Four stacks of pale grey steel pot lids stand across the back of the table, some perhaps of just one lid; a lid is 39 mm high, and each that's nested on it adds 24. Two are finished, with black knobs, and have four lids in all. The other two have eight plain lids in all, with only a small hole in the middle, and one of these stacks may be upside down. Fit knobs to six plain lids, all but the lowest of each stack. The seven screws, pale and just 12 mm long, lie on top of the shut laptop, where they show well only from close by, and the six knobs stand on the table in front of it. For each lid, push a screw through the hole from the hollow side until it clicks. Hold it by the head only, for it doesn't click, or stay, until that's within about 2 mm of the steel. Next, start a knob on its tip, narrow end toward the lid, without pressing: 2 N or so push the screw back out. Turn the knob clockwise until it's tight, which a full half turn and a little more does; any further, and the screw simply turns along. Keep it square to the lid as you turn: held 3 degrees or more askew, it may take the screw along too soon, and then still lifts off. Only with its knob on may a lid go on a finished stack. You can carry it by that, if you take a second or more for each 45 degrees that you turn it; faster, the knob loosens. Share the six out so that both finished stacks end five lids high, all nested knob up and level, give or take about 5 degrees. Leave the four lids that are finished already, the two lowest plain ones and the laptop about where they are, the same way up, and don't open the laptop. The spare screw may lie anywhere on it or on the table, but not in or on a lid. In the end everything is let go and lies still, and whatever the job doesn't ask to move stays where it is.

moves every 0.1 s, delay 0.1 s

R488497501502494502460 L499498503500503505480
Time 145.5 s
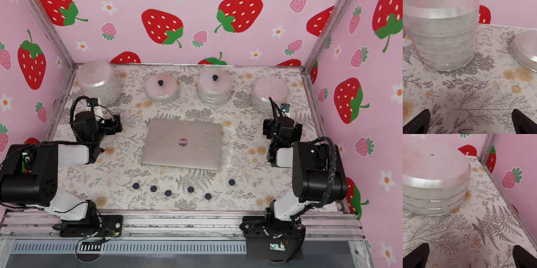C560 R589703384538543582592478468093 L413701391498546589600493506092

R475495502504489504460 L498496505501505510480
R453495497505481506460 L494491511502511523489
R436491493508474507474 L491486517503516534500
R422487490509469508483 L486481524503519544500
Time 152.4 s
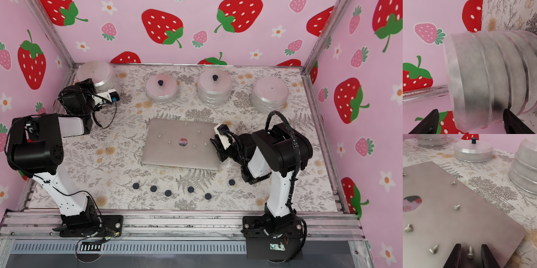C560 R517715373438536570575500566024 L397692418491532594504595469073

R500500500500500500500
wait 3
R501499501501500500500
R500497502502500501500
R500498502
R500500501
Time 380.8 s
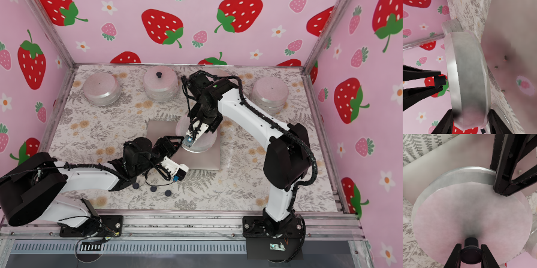C560 R503685365479597515418475551023 L488692355569533564460591496041

R499500500
R499501500499501500500
R499502500499502500490
R499502500497511502490
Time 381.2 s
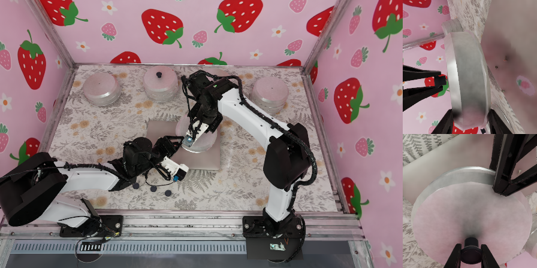C560 R503685365480597515418475551023 L488692355569533564460591497041

R500502500495519503504
R499502500493528504500
R499502500492534505490
R500502500489543507490
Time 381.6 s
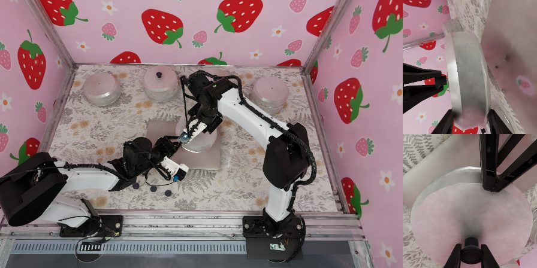C560 R503685366480597515429475566023 L488692355569533564460591497041

R500502500487551508504
R500502500485560509500
R500502500484567511500
R500502500483571511490
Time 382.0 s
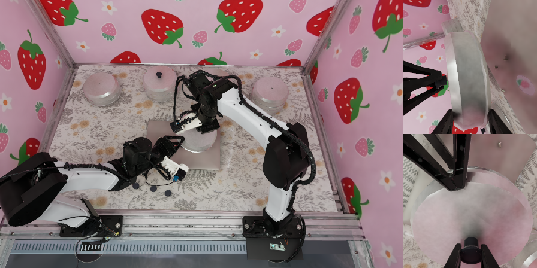C560 R503685366480597514470480593023 L488692355569533564460591496041

R500502500483573512490
R500502500482574512504
R500502500482575512500
R500502500482575512490
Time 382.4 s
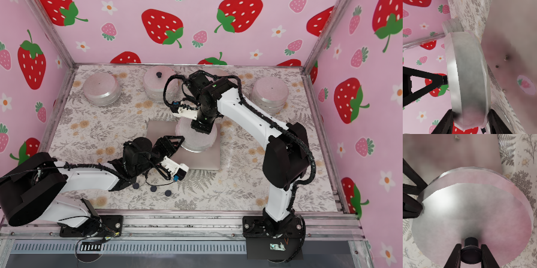C560 R503685366479597514539495592023 L488692355569533564460592497041

R500502500482575512490
R500502500482575512504
R501503500483575512500
R501503500483575512490
